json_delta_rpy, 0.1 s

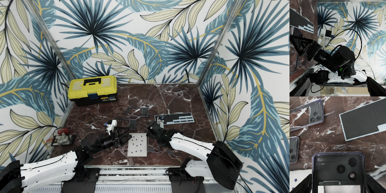R 240 -135 68, 58 11 -80, -13 -97 -23, 83. L 161 19 225, 40 -92 0, 1 0 100, 93. Camera -110 -61 878, 62 -1 -78, -1 -100 0

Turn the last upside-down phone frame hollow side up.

{"right": {"position": {"x": -1.9, "y": -1.2, "z": -9.8}, "rotation": {"roll": -1.3, "pitch": 1.5, "yaw": 0.1}, "grip": 0.77}}
